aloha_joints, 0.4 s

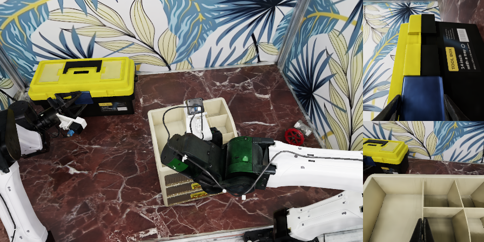R joints 72 69 63 -43 56 44, 222 -73 276, 89 9 -45, 11 -99 1, 2. L joints 13 129 62 67 65 90, 503 266 128, 62 -79 -1, 0 1 -100, 55. Camera -120 -7 774, 60 -8 -80, -13 -99 0
[0.230, 2.247, 1.082, 1.175, 1.135, 1.577, 0.58, 1.262, 1.211, 1.096, -0.755, 0.976, 0.769, 0.02]

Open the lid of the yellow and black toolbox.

[0.232, 2.149, 1.084, 0.874, 1.122, 1.660, 0.16, 1.264, 1.213, 1.091, -0.784, 0.921, 0.774, 0.00]
